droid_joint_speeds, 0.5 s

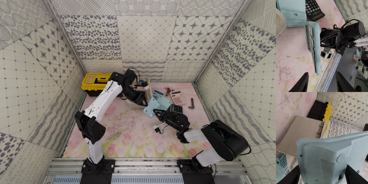R joints 26 94 17 75 -27 -111, 304 -70 147, 60 80 -3, -25 22 94, 78. L joints -28 112 121 -86 41 11, 298 23 266, -17 -67 -72, -63 -48 61, 49. Camera -44 60 799, 63 0 -77, 0 -100 0

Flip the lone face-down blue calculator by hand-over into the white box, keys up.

[0.00, 0.00, 0.00, 0.00, 0.00, 0.01, 0.38, 0.00, 0.00, 0.01, 0.00, 0.01, -0.01, 0.46]
